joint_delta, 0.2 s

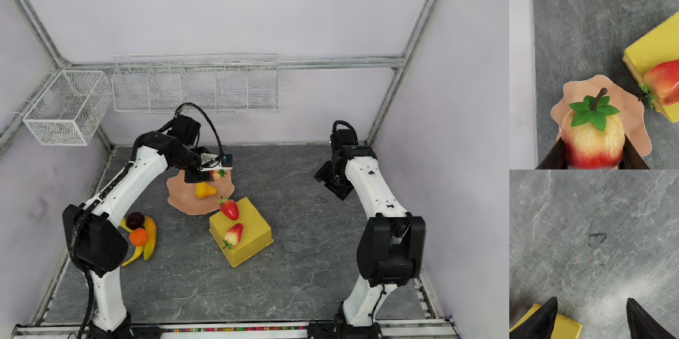R joints 0 101 90 -60 0 43, 399 -307 165, 31 0 -95, -65 -73 -21, 66. L joints -24 114 114 -62 12 67, 429 75 214, 33 -38 -86, -93 0 -36, 41. Camera -116 -58 892, 63 -1 -77, -2 -100 -1

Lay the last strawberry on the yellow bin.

R500500500500500500501 L467546571397512400495
